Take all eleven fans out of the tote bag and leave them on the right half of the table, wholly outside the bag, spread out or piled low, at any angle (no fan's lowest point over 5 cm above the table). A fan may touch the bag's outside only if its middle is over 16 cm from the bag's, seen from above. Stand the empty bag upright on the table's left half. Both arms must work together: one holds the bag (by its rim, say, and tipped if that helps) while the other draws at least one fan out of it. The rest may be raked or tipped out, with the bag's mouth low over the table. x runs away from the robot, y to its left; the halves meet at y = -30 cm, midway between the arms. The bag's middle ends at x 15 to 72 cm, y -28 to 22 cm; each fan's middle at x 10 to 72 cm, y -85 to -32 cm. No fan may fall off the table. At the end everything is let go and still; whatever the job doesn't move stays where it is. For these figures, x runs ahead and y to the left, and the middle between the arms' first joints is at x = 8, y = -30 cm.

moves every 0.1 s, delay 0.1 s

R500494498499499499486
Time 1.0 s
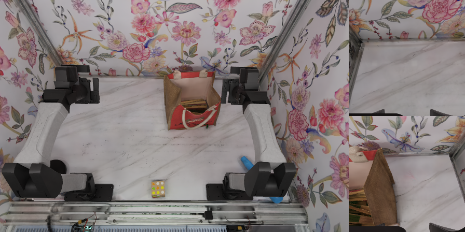C557 R565681385504568573600499495072 L411680386500567574600502498074

R500488496497497499486
R496475500497492496493
R492471503496487494507
R476487513494478489500
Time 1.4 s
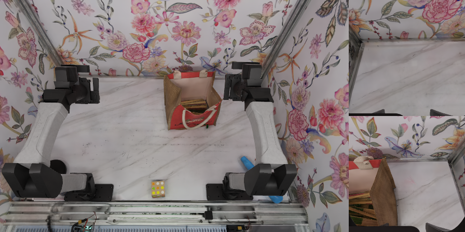C557 R564672387503565576600498498060 L411680386500567574600502498074

R461505519491470485500
R456525521490469485500
R461534520490473486500
R478539514493483490500
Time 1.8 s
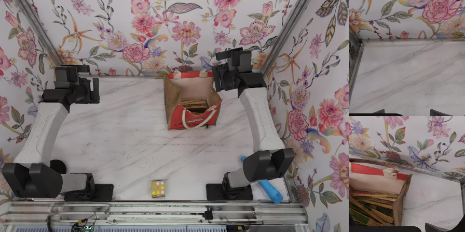C557 R552669395490567574596487525059 L411680386500567574600502498074

R488538512497490494500
R496540510499495497500
R498546508498497498500
R498540505498498498500
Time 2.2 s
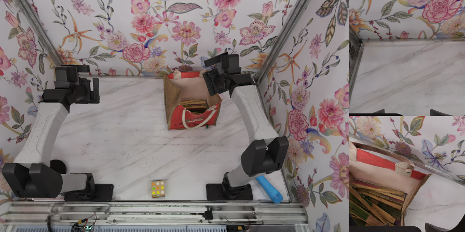C557 R548680398487571569592483535059 L411680386500567574600502498074

R498533503498498499500
R499521503
R499514503
R499510502
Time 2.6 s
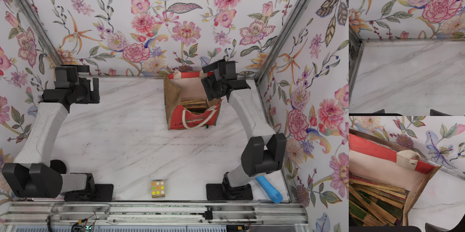C557 R548688399487572568592483536059 L411680386500567574600502498074

R500511500
R500512499498499499500
R500512498497499498500
R500511498497499498500
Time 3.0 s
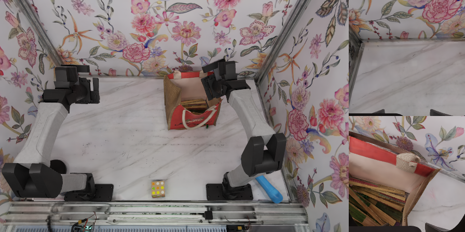C557 R548688399486571569592483536059 L411680386500567574600502498074

R500508498
R500507498
R500505499
R500503499
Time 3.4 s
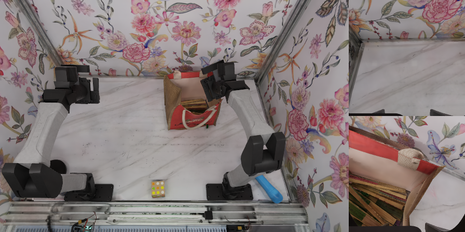C557 R547690399486572568591482537059 L411680386500567574600502498074

R501501500
hold
hold
hold
R501500499500500500460 L500500500500500500472
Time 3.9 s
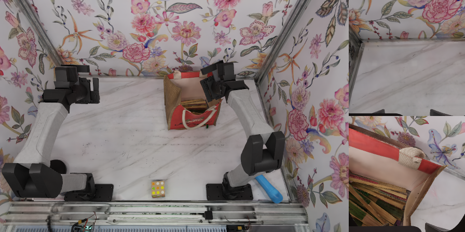C557 R547690399486573567591482538059 L411680386500567574600502498074

R500500499500500500460 L500500500500500500472
R500500499500500500460 L500500500500500500485
R501500499500500500476 L500500500500500500506
R500500499500500501494
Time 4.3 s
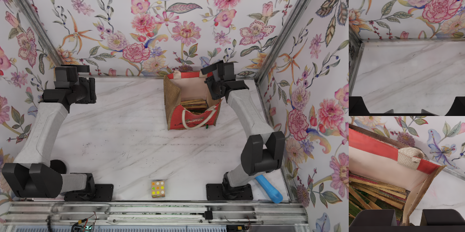C557 R548690399486572568591482538006 L411680386500567574600502498046

R500500499500500501494
R500500499500500500494
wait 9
R500495500500499498494
R500489499501498496494
R501475498502496489494
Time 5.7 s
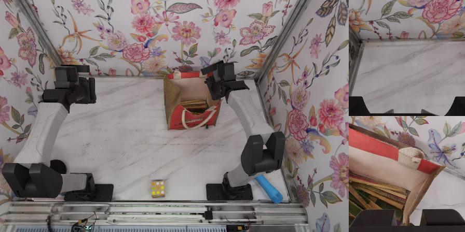C557 R547690399486572567591482538006 L411680386500567574600502498044

R502460497503493482494
R505447497506491475494
R511442498509489471495
R516443497511488469496
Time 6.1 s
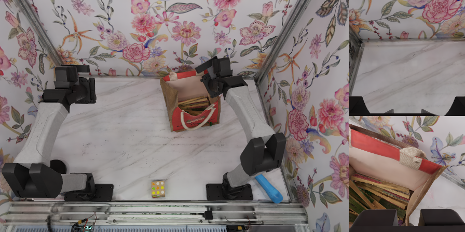C557 R544682397489573567584472545004 L411680386500567574600502498044

R518442497512488468496
R518442497514488468496
R518441496517488468496
R519442495520488468496 L506502502501501500500
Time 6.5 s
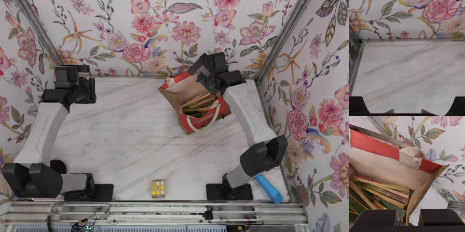C557 R544672395496571570566450555004 L411680386500567574600502498044

R520441495523489469496 L511503504503503500500
R520445495525490469496 L527508509506507499500
R518448499528492471496 L538514513509510499500
R514451503530492472496 L550520517511513498500
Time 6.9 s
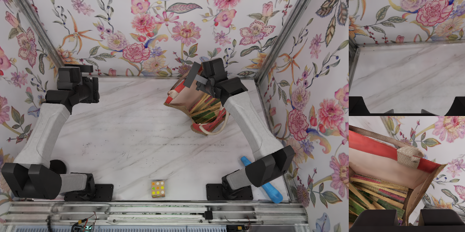C557 R546665390501564577540429559004 L416680387504564577600502492044

R513452506533494473496 L555519521514513498500
R515456508535496473495 L556516525517513497500
R518459508536498472493 L557513528518513496500
R520466507535500471492 L556513530519513496500
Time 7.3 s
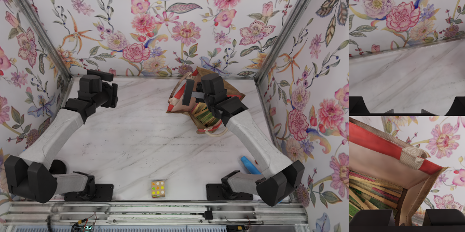C557 R544664387499548588514413547010 L435687391520554581597503475044

R519473506535502470489 L557515530518513496500
R519485504533503470488 L558517529518513497500
R519494501532504470487 L559515528518514497500
R518508499529505471490 L559513528519515497500
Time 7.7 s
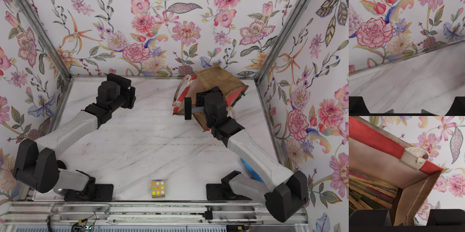C557 R546668387499519598488402518012 L457694399537539584591504458044

R516518498527506472488 L559513526520515497500
R515504499526506479493 L560512522519516497500
R512485499527505487500 L562512517519517496500
R527482515520505495500 L563510511518517495500
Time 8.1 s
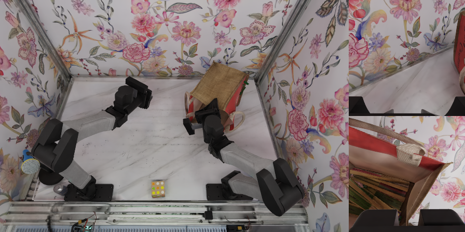C557 R548682386502506600464407506004 L473699405549526583585509448044

R540486530514504497500 L564506507518517494500
R541489535511502498495 L567500502518517493500
R531492531509500497495 L568494499518516492500
R512493521507497498494 L568493494518516491500
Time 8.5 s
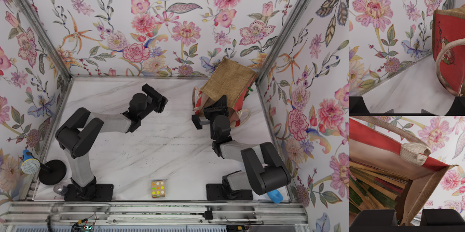C557 R562684394508495600464407498006 L496705406565511575574514434044

R501494513505497498494 L567495491517516491500
R497499508503497501494 L563499489515515492500
R497505507502497503494 L558502489513514493500
R498509506501497504494 L543502491510511495500
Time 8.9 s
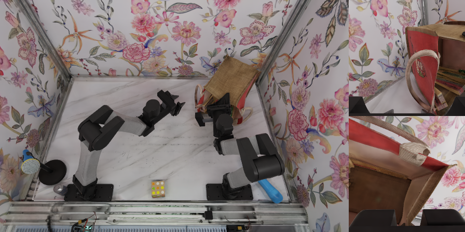C557 R564685396508491599466406495006 L517705402576495565565518426044

R497512505501497505494 L531502493508508496500
R496511505500497503494 L516502496505505498500
R495509506499497502494 L508503499503503499500
R496507506498497500495 L503506500
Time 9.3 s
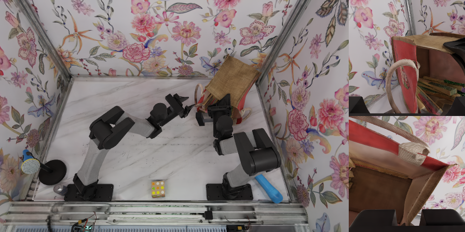C557 R564686396509489599470405492005 L524704400579488560561520423044

R496507506497497500495 L502509499
R496507506497497499495 L502511500
R495507506497497499495 L502512500
R495507506497497499495 L501511500
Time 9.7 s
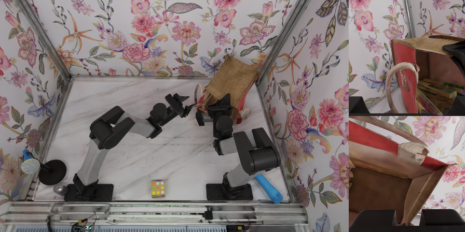C557 R564686396509488599470405491005 L525703400580487559560520423044

R495507506497497499495 L500508500
R495507505497497499495 L500503500
R495507505497497499495
R495507505497497499495
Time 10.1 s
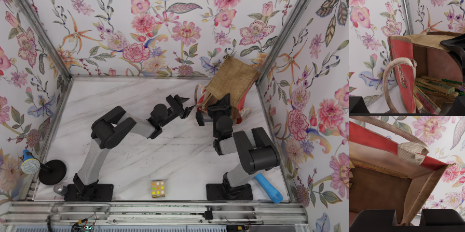C557 R564686396509488599470405491005 L525706400580488558559521422044

R495507505497497499540
R495507505497497499540
R496506505497498499535
R500499502499500500513
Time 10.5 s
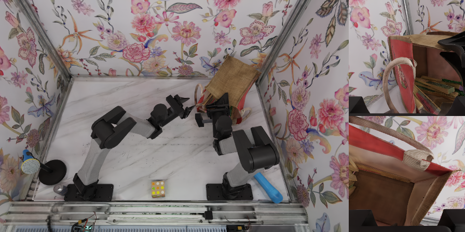C557 R563689397505492600469405494040 L525706400580488558559521422044

R502493501
R503491500503502501500
R503490500503502501500
R503491500503502501500
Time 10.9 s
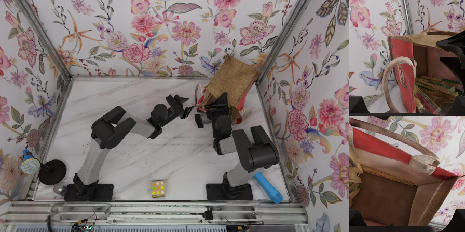C557 R562690397504494600469405495046 L525706400580488558559521422044

R502492499503502501500
R503494499
R504497498
R504500491501504504500
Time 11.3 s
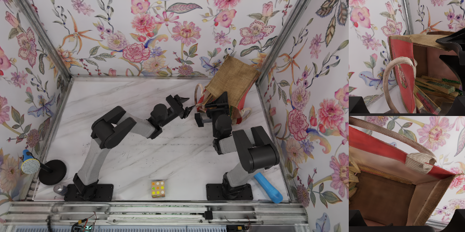C557 R562689398505492600469405494046 L525706400580488558559521422044

R503502483500505507500
R501507466500507514500
R496515452498507519500
R496527452496508529500 L499499501
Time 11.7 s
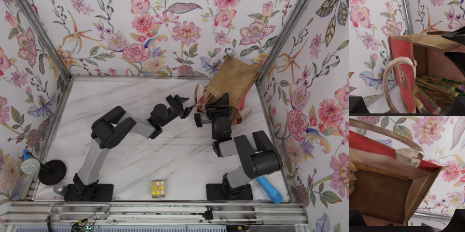C557 R562687392509490599476403492046 L525706400580488558559521422044

R500534458495509537500 L499498501501499499500
R506543471494511548500 L501496503503497497500
R509552478493512556500 L504494504504495494500
R510557483492513561500 L510496505507491491500
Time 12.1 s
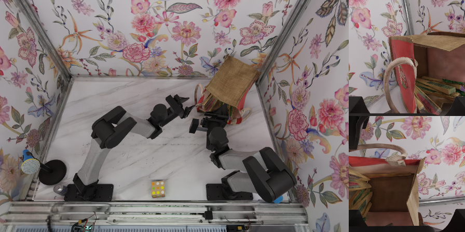C557 R558691380516494599514401492046 L525706401580487559560521423044

R507557485492513563500 L515496505509489488500
R503553486493512565500 L522498505509490488500
R500549488494511567500 L524499506507491490500
R499547488494511567500 L523495516505493493500
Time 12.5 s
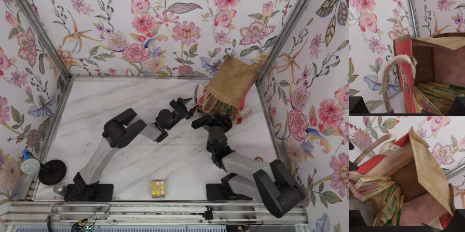C557 R560702376525510596568427490046 L531709403574476564568521429044

R496547489493509568500 L522492523503494495500
R494545490494508566500 L521491529502496497500
R493541490495507564500 L521496531
R496533491496506549500 L516504526498498502500
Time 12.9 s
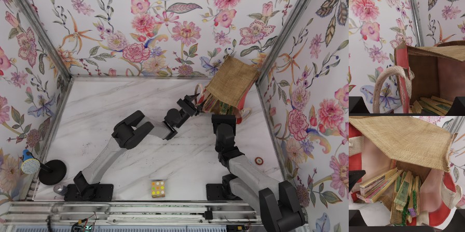C557 R564711374526526593596483478046 L540704409569466564572519433044

R499529491496504535500 L511510521497498503500
R496526492495501521500 L506514511496499504500
R494522493495498512500 L504515504496500504500
R492517494496497506500 L503513501496500504500
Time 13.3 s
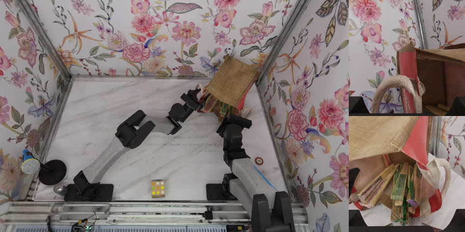C557 R566715373523533592594515470046 L543702415567464565573519434044

R494515494496498504500 L502510501497500503500
R497515494496499502500 L502509501497500503500
R498515494496499502500 L501508501498499502500
R498512495496499501500 L501507500
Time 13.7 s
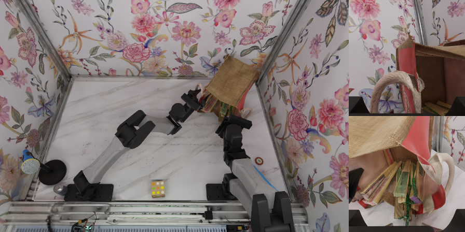C557 R565717372521534592594519472046 L543704415568467565573519434044

R499508497 L501505500
R500504499 L501503499
hold
hold
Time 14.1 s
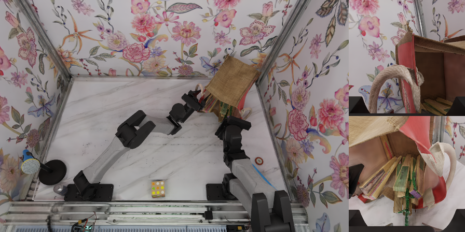C557 R564719371520537591594519472046 L543706416568468566573519434044

hold
hold
R507488509507509496500 L501499499500498499460
R514476517513517492500 L502499498500496498460
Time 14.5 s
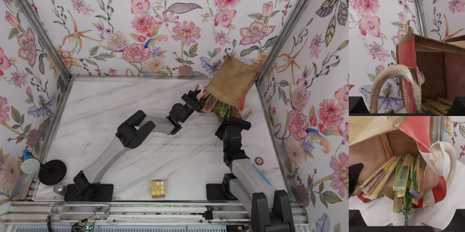C557 R565719371520537591594518471046 L543706416568468567573519435038

R508471530516522488500 L502499498500497498469
R502468539518525485500 L501499499500497499490
R496469546517521485500 L498500502500498500495
R494467549517516487500 L499500501500499500495
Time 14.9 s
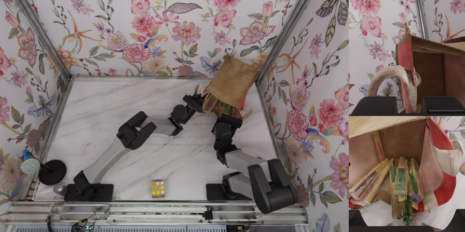C557 R564723377536533587592504460046 L544706415566468568575518436006

R500467546517510493500 L499499501500499500495
R503475543513505497500
R507483536510502499500
R510488532508502500500 L499499501
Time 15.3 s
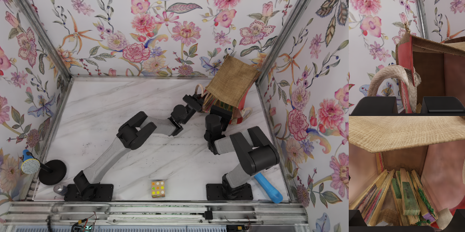C557 R563721389547523585588499452046 L544706415566468568575518436006

R507492527506500500500 L499500501
R504494524506499500500
R502494519505499500500
R503497515503500500500
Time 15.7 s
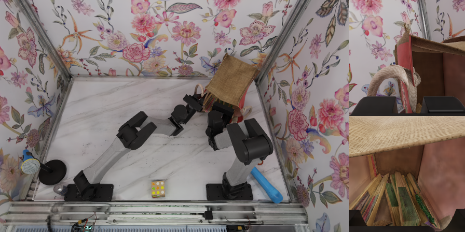C557 R566722395549521585587500450046 L544706416564468570576519438006

R502496512 L501499498
R502495510 L502499498500503499495
R502495509 L502499497500503498495
R502495509 L502499497500503498495
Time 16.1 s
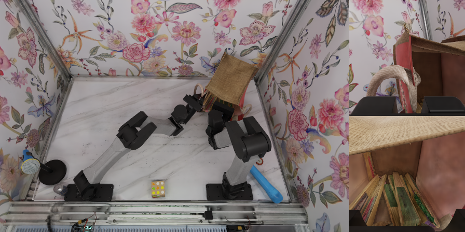C557 R567722396549521585587500450046 L544706416564469570577519439006

R502495509 L502499497500503498495
R502495509 L502499497500503499495
R502495509 L502499497
R502495509 L502499497
R502495509 L501499497
R502495509 L501499498
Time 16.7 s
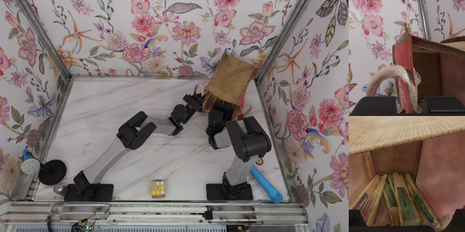C557 R567722396549521585587500450046 L544706416565468570576518438006

R502495508 L501499498
R502495508 L501499498
R502495508 L501499498
R502495508 L500499498
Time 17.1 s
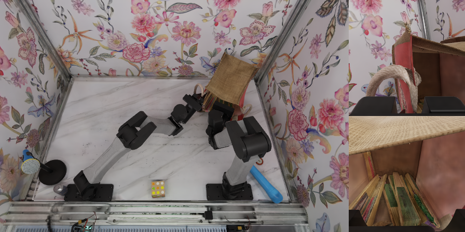C557 R567722396549521585587500450046 L544706416565468569576518437007

R502495509
R502495508
R501495507
R500495505
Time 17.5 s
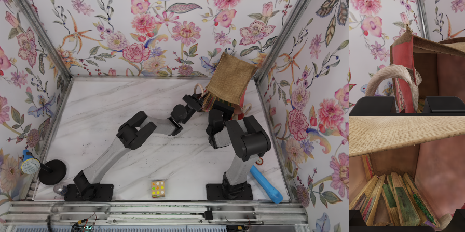C557 R567722397549521585587500450046 L544706416565468569575518437008

R500495504
R500495503
R499496502
R499497502
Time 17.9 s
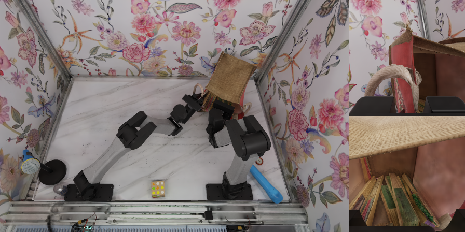C557 R568722398549521585587500450046 L544706416565468569575518437008

R498497501
R498497501
R499497501
R498492501
R498487501
R499489503502497500500
R500491505502495501500
R502496507501493501500
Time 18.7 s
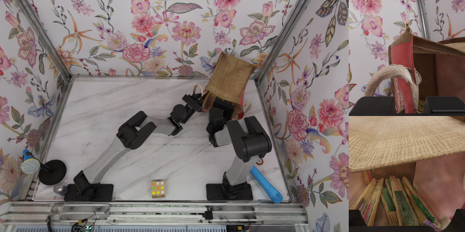C557 R568720398549520585587500450046 L543706416565468569576518437008

R501498508502491502500
R498501509502490502500 L502499498
R498505508502490502500 L504499497
R499506505501493501500 L505499496
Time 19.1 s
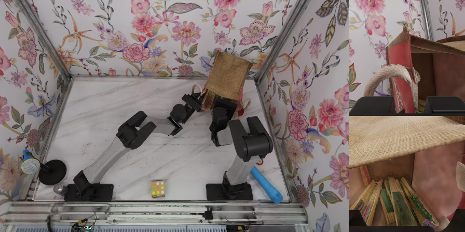C557 R569719401543519588590502456046 L542706417563468571577519439009

R499507501500495501500 L507499494500503499492
R499508498498497500500 L508499493499504499491
R499508497498498500500 L508499493499504499491
R499508497 L508499493500504499491
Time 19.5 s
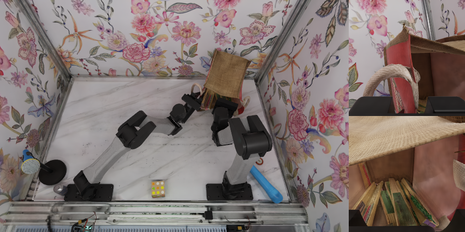C557 R568719402540518590591503459046 L541706418562468571578519440010

R499508497 L508499493499504499491
R500508497 L509499492499504499491
R500508497 L509499492500504499491
R498508494498500500500 L509499492500504499491
R497507491498501500500 L509498492500504499491
R494507483497504500500 L509498492500504499491
R492506476497507500500 L509499492500504499491
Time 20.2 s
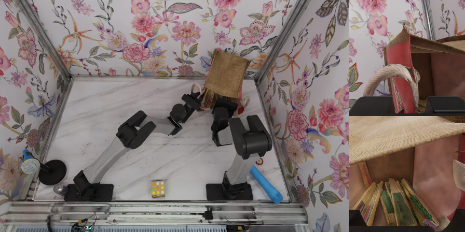C557 R568719402540517590591503459046 L541706418562468572578519441010

R491504471497509499500 L509499492499504499491
R493500468497510499500 L509500493499504500492
R498499467496509499500 L508500494500503500492
R501499466495508499500 L507500495500502501492
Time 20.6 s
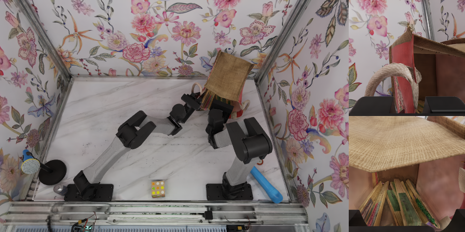C557 R563716398544515589589503455046 L542706417563467571577517439008

R503503469494506499500 L505500496
R503507473493505499500 L503500499
R504514478492503498500
R505518481492503498500 L498500504
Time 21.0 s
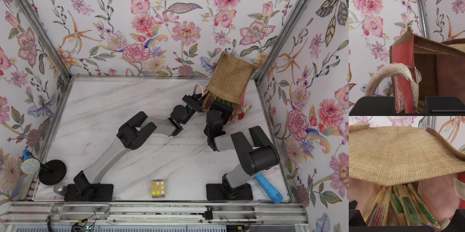C557 R562711393547514587587505452046 L544706415565467569576517437008

R504518484492502498500 L498500504
R503516485493501498500 L498500504
R502515486494501499500 L498500504
R502513487495501499500 L498500504
